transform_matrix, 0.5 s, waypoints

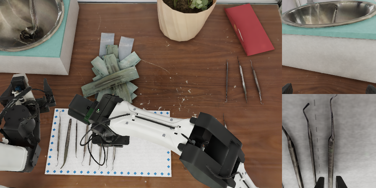R 198 70 27, -1 0 -100, -4 -100 0, 17. L 354 327 96, 95 22 -21, 20 -97 -10, 92. Camera -2 -1 850, 40 -1 -92, -1 -100 1
right matrix: 0.999 -0.035 -0.006 0.198 -0.035 -0.999 0.002 0.070 -0.006 -0.001 -1.000 0.027; gripper: 0.017
left matrix: 0.222 0.203 0.954 0.354 -0.052 -0.974 0.220 0.327 0.974 -0.099 -0.205 0.096; gripper: 0.092

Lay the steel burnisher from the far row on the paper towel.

right matrix: 0.999 -0.035 -0.011 0.208 -0.035 -0.999 -0.008 0.048 -0.010 0.009 -1.000 0.063; gripper: 0.016
left matrix: 0.222 0.203 0.954 0.354 -0.052 -0.974 0.220 0.327 0.974 -0.098 -0.205 0.097
